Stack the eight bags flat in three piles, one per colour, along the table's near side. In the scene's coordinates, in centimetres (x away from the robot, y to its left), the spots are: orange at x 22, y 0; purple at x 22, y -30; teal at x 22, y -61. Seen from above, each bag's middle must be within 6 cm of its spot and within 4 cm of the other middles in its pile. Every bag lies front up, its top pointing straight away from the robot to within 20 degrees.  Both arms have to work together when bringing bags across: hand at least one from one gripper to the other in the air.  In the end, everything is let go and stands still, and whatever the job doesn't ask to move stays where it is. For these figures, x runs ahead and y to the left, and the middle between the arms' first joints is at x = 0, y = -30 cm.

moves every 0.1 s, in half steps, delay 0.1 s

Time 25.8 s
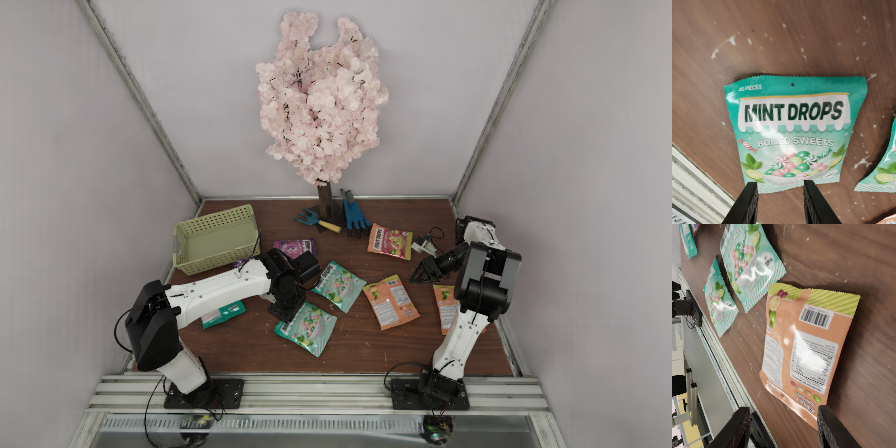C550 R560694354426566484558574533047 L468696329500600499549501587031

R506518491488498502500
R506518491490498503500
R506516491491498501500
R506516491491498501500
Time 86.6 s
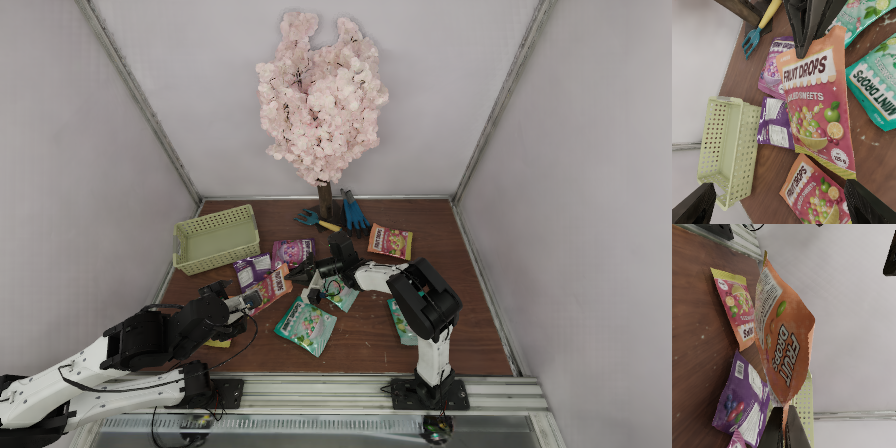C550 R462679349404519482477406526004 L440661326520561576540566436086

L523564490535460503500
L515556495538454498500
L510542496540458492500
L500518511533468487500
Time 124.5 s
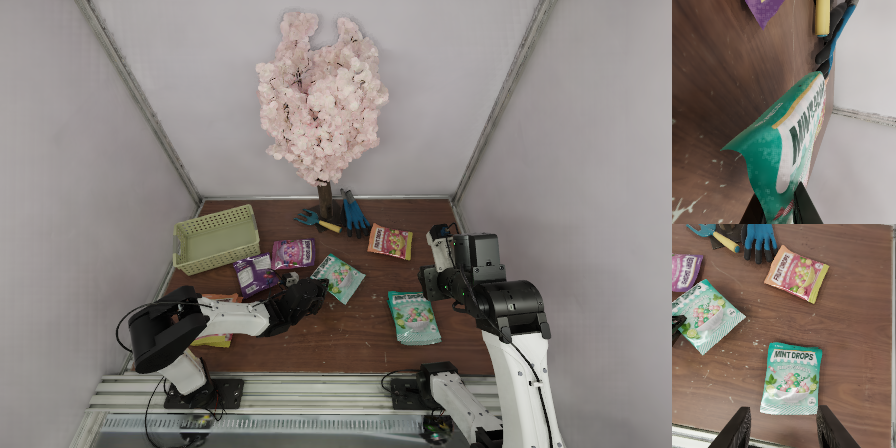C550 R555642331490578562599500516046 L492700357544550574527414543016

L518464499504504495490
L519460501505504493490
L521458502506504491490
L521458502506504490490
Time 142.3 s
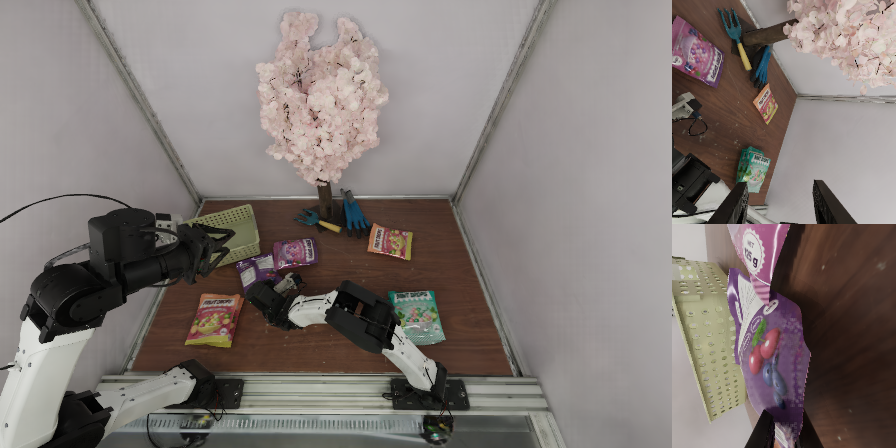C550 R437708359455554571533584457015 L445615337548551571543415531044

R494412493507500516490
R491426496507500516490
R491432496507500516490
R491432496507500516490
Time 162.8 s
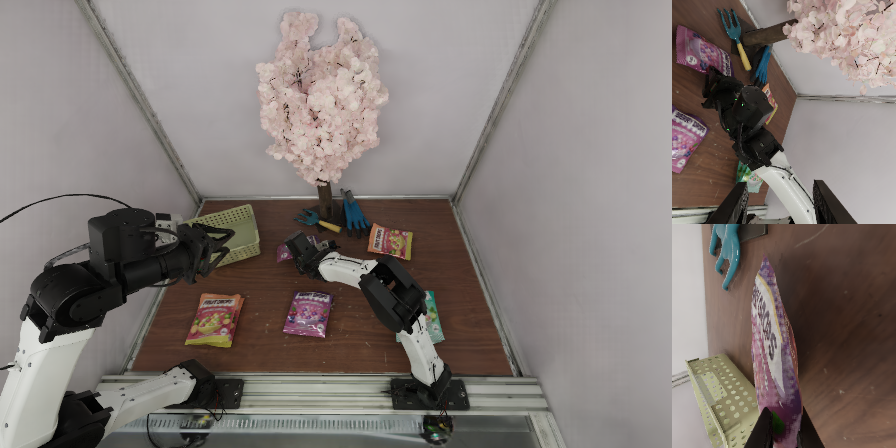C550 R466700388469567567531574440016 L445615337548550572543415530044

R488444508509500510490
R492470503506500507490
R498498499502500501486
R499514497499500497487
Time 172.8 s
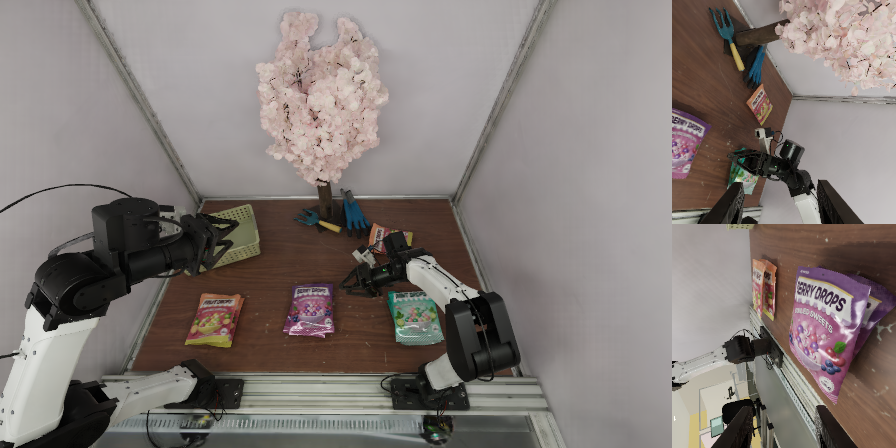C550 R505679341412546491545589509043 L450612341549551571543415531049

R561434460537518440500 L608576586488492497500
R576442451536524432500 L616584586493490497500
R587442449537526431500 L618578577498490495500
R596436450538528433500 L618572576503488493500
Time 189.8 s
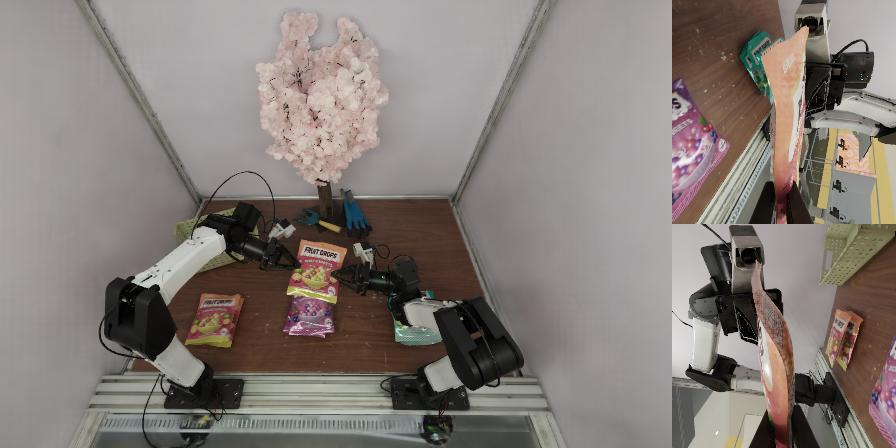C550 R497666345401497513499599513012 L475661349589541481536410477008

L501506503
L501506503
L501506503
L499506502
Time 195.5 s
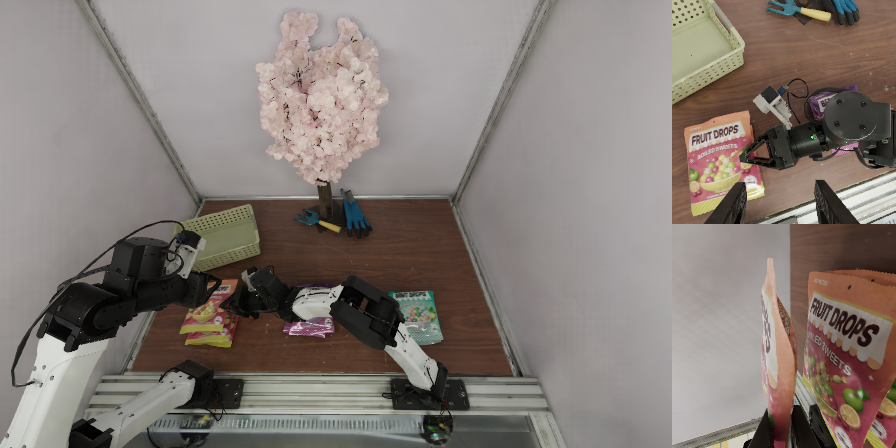C550 R415692333405533500533595498012 L427643329524577559596490473046

hold
R499496497
R500496500
R500496500
R500496500
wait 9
R496504488502496501490
R492514477502490501490
R492522477502492501490
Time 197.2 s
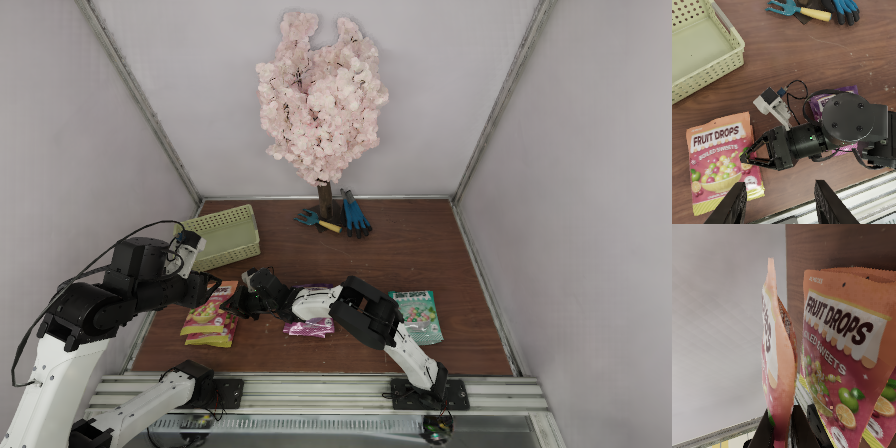C550 R415693332406533499533594498012 L427643329524577559596490473046

R492530482502492501490
R496540490
R500546494
R502542494502496501507
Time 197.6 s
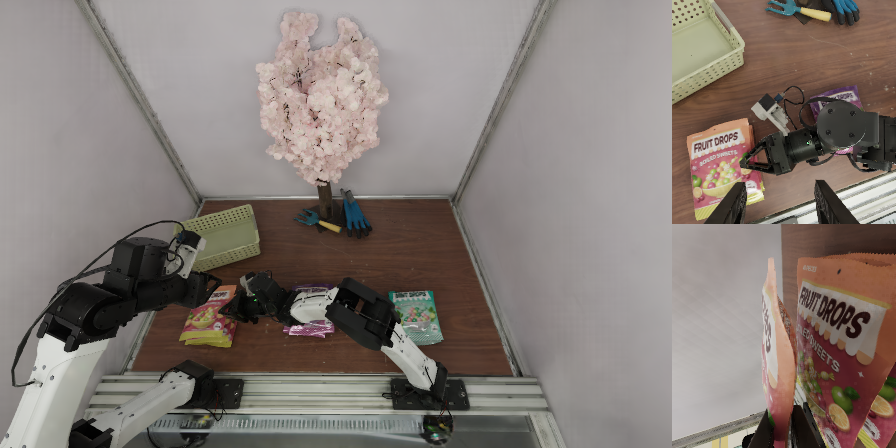C550 R414696330406533497533594498012 L427643329524577559596490473046

R505538493
R507530494502496501514
R507524494
R505522493
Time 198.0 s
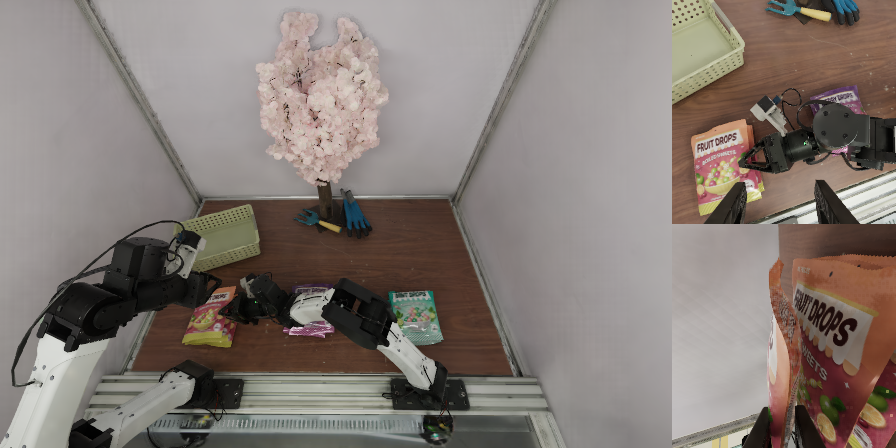C550 R413698331405531497531595499021 L427643329524577559596490473046

R507528492500498496495
R509530493499498493508
R514532493499498493510
R529534492497498490507
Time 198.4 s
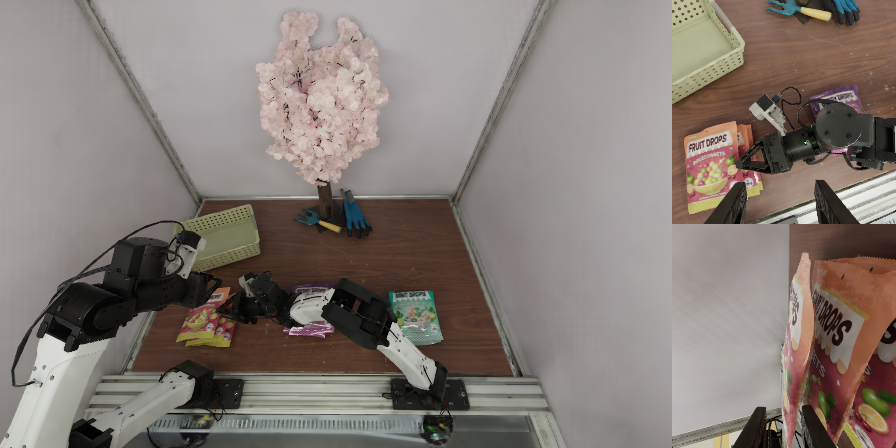C550 R412696331404529497529596500029 L427643329524577559596490473046

R545536495497498490500
R567536495497498490500
R577516496499498493500
R574492504
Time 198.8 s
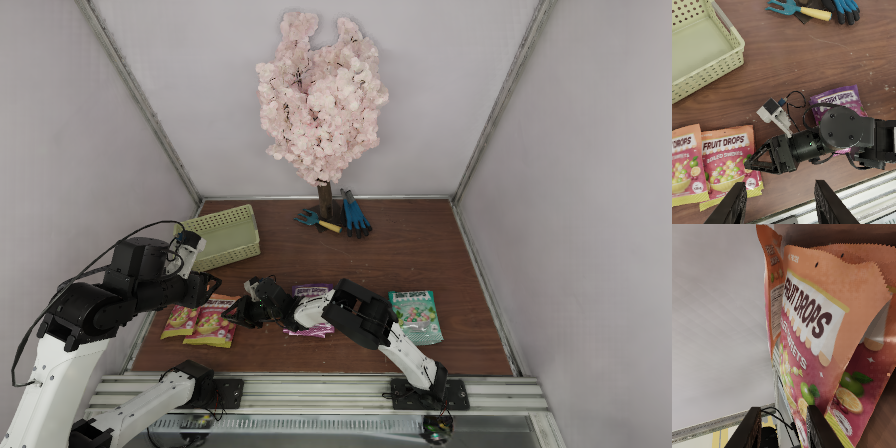C550 R417701329405531496531595499032 L427643329524577559596490473046

R563478508
R548450504
R540432501
R535424499500498496512
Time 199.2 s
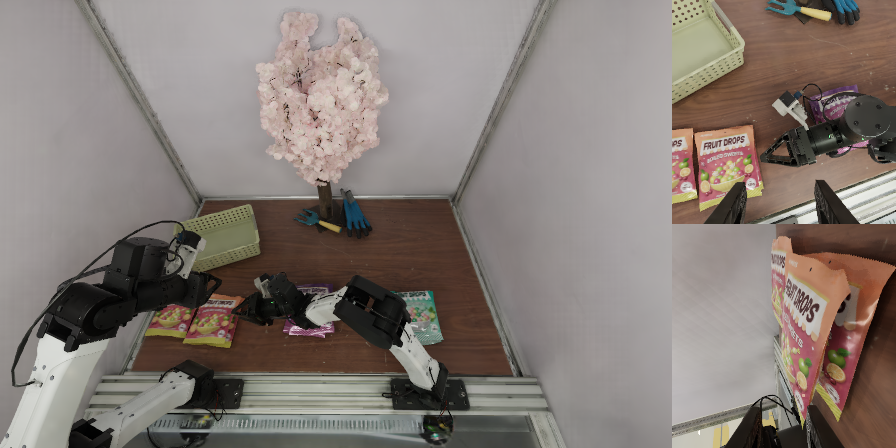C550 R425695330405530497530595499032 L427643329524577559596490473046

R535432499497498490512
R529462499496498488506
R523482501494498487500
R520504499494500487500
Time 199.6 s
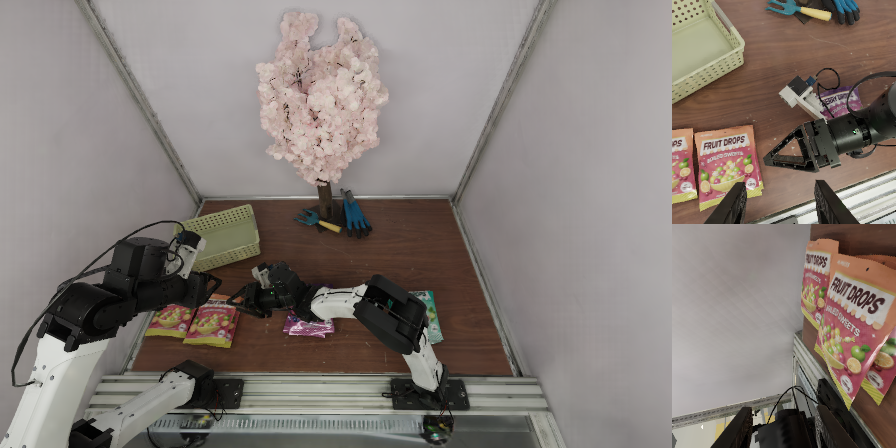C550 R427681330404527496527596501044 L427643329524577559596490473046

R520514499494500487500
R517512500496500490500
R516508502497500490500
R516504502499500493500
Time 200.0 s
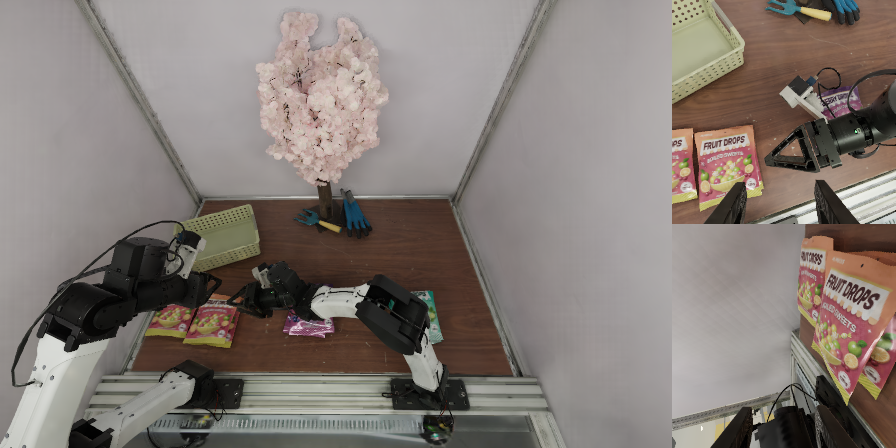C550 R427682330405530496530595500044 L427643329524577559596490473046

R514502502499500493500
R512500503
R510502502
R506508500
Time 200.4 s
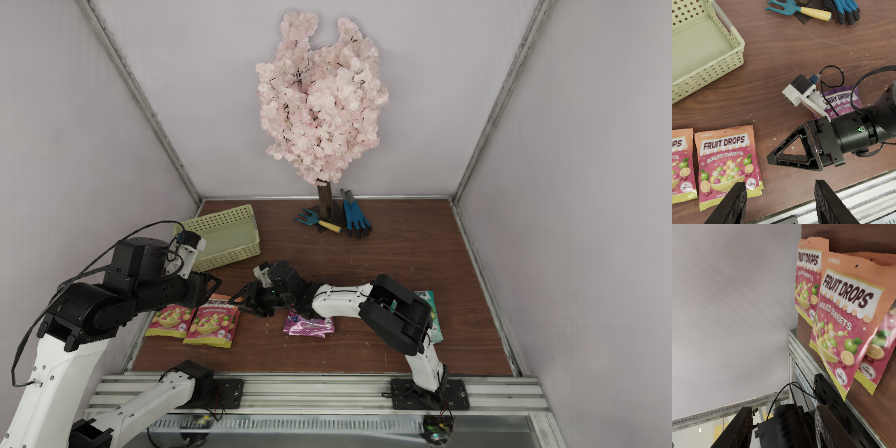C550 R429681330405532496532595500044 L427643329524577559596490473046

R503508499
R501506498
R501504498
hold
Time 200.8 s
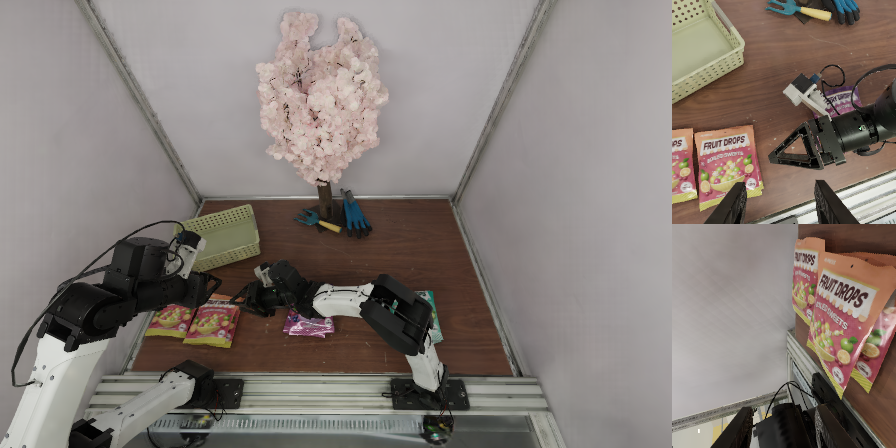C550 R429682330406533495533594499044 L427643329524577559596490473046

hold
R501504498
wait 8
R507478503503500499500 L494490500499496497500
R514458503505502498500 L487478501496492494500
R550442509515502491500 L473486504491482485500
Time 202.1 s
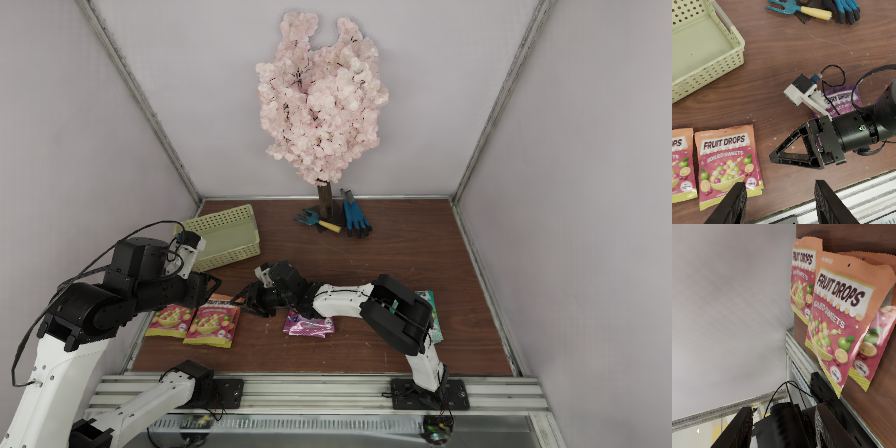C550 R430682330406533495533594499044 L427643329524577559596490474046

R582434516523504486500 L465496506489476480500
R621450521532506474500 L461524501485472472500
R645478520536508463500 L464538498486472466500
R657506511539508456500 L462554498485470462500
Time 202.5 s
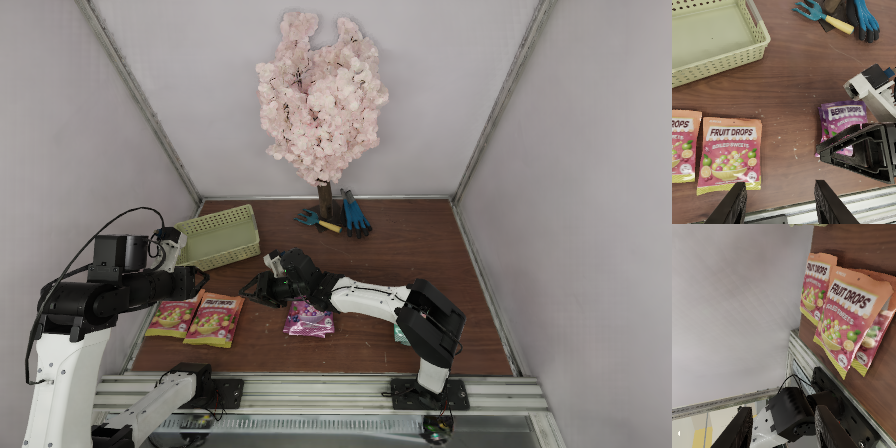C550 R442667331406535501535593511044 L418643330519579559598480495046

R660520508540506449500 L464554498491470458500
R661516507541506445500 L464556498495468455500
R659506506541504445500 L461558501497466454500
R662498505544504444500 L454562501500464452500
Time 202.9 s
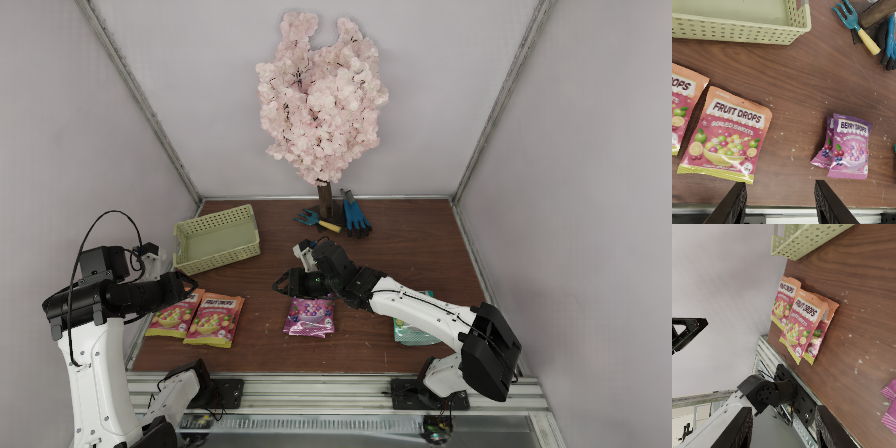C550 R466661333414548515550581529044 L408655329520580556589461524046

R664494506544504444500 L448566501500464451500
R663488507547506443500 L438570499504462448500
R662478509549506442500 L432572498507462445500
R662472509550506440500 L425566494518458445500
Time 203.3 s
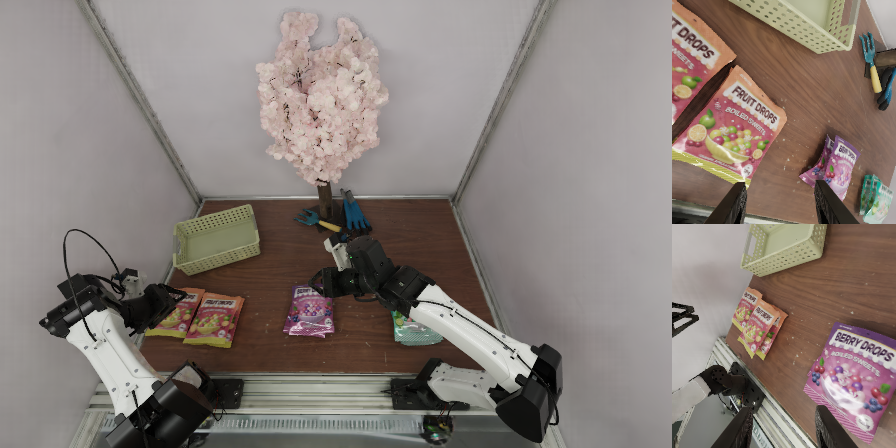C550 R490655334426559532566560545044 L396669327524578558565443550046

R662472509551506438500 L418558491529456449500
R652480507547506437500 L411550481541450456500
R641486503542506439500 L406544475551446464500
R614494501531506445500 L415542470553446476500
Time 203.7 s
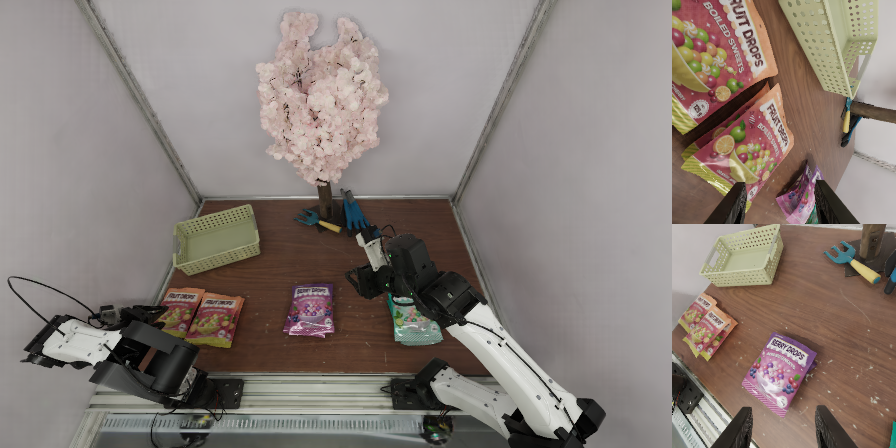C550 R513647336442562553579528554044 L381683322526565571526424560046

R593498499524504451500 L422542469551448486500
R558502500514502465500 L446536478542462497500
R534506501505502476500 L461534489533474505500
R519504501499502487500 L478514500522486509500
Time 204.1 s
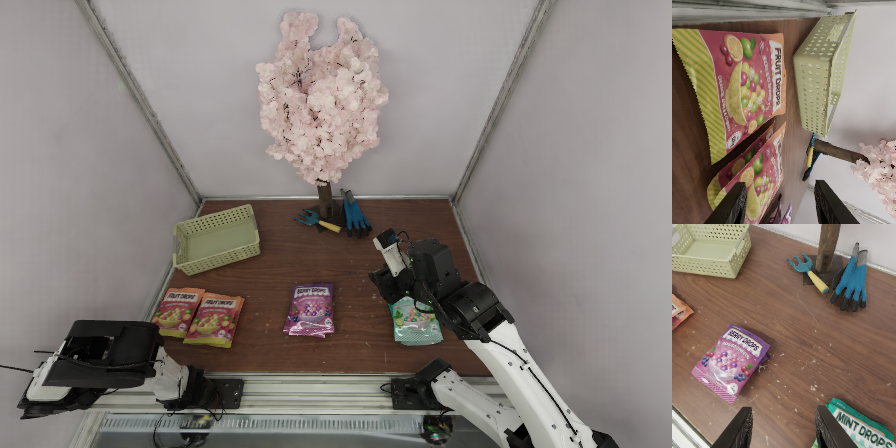C550 R526646336455563562583505556044 L371693316511547587500412548046

R512504503497504490500 L486500503516492509500
R509502504498504495500 L490488504511494504500
R507500503498504495500 L494486504511496500500
R506500502 L498486506510496497500
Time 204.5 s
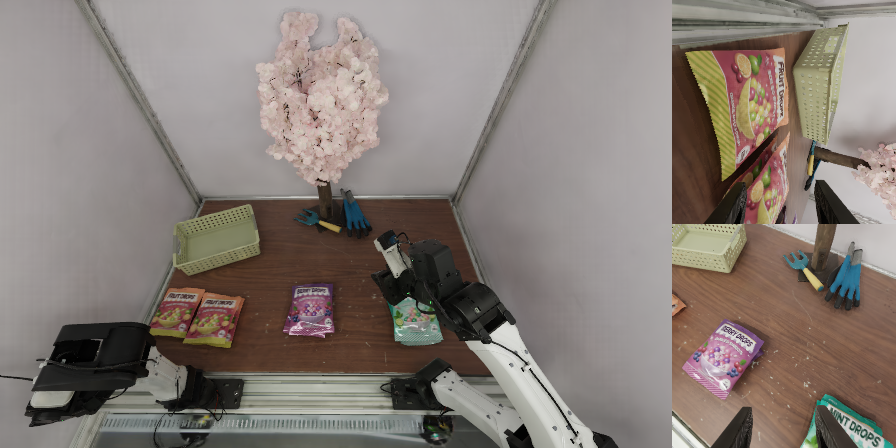C550 R527646335457565563583501556044 L369695316507544589503410544046

R504500501 L498486506510496497500
L499488504509496495500
R502504501 L501492503507496494500
L504494501504498495500
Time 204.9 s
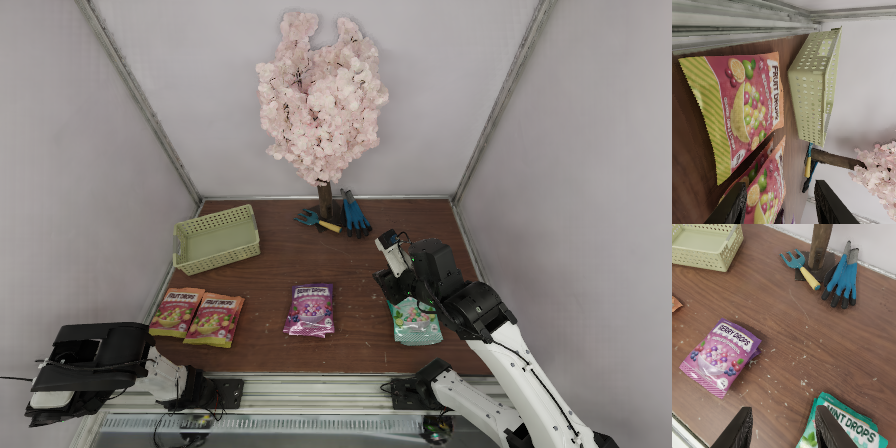C550 R528646336458565563584500555044 L368694316505542591503409541046

L504496501
L504498501
hold
hold
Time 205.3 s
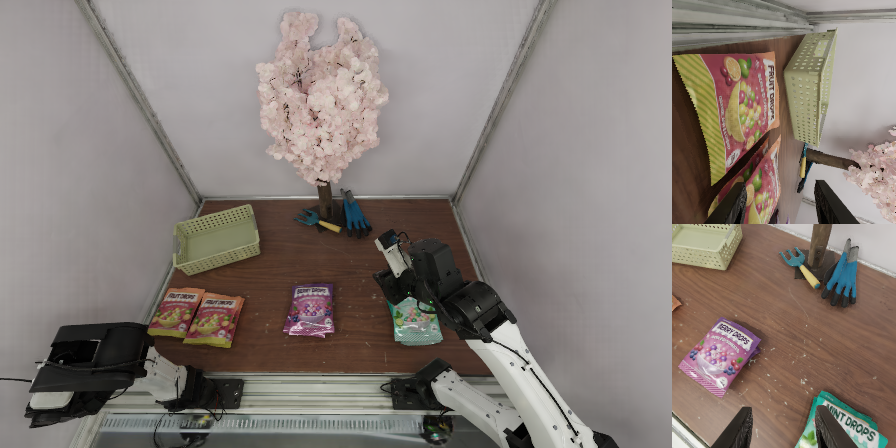C550 R528646336459566563584500554044 L368694316505540592501408540046

hold
L499520497
L496540494498498499500
L496562494
L493574495
L490570498497500507500
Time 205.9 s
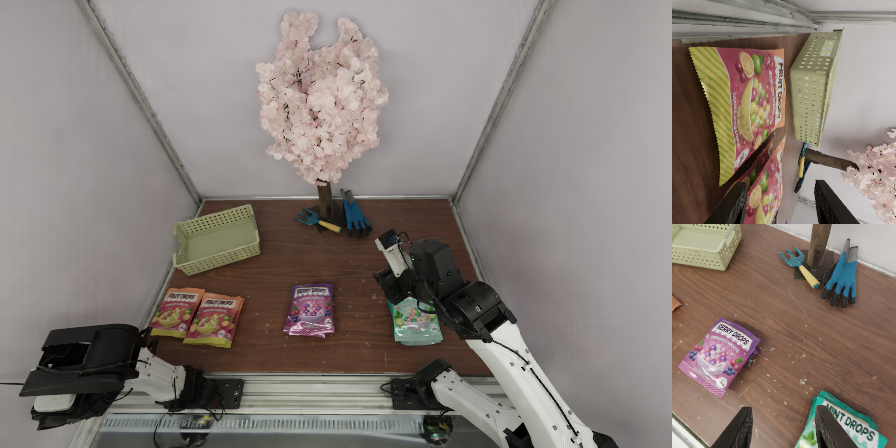C550 R528646336459566563584500554044 L369699316506539592497408539046

L487562499496500511500
L487548501496500511500
L490538504496500509500
L487532506498500510500
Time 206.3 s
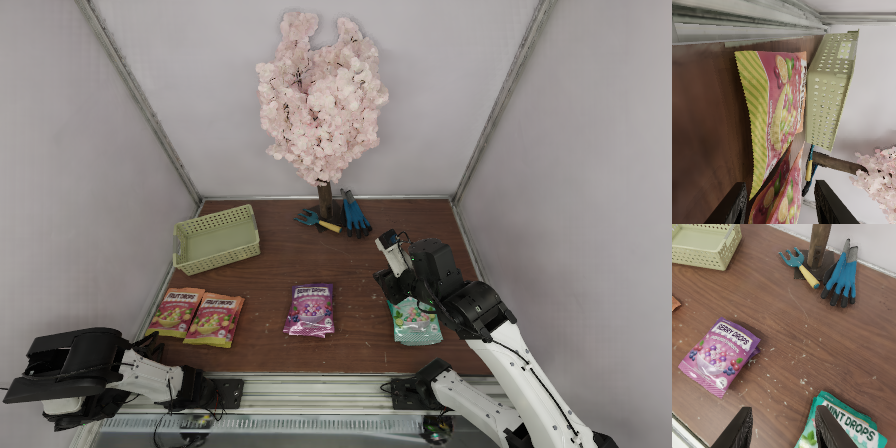C550 R528646336459566563584500554044 L369707316505540592498408540046

L484530507497500512500
L481526510497500514500
L480524511497500514500
L477518519498500516500
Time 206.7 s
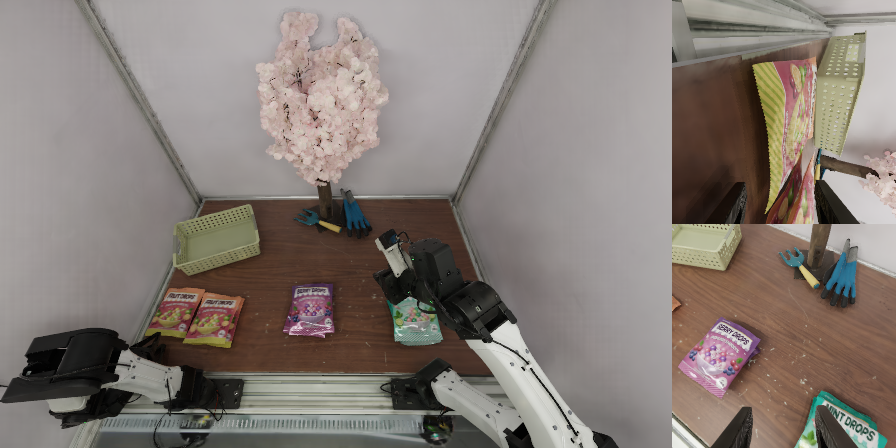C550 R528646336459566563584500554044 L368711317503541591502409541046

L474512522499500519500
L477504532500498515500
L478500539498498514500
L492500540499498502500
